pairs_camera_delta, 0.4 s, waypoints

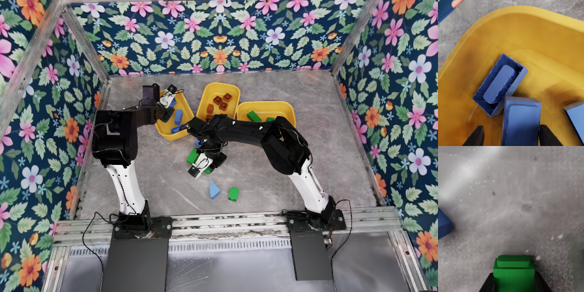R -41 84 950, -16 64 76, -77 -56 31, 31. L -238 -169 1062, 8 -24 97, 82 57 7, 48. Camera 896, -1 -48 -88

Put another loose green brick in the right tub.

R: position x=+53 y=-87 z=-22 rotation rx=+5.1 ry=+3.1 rz=+8.9 grip=-31 | L: position x=+18 y=+3 z=-66 rotation rx=+2.1 ry=+1.8 rz=-1.3 grip=+1
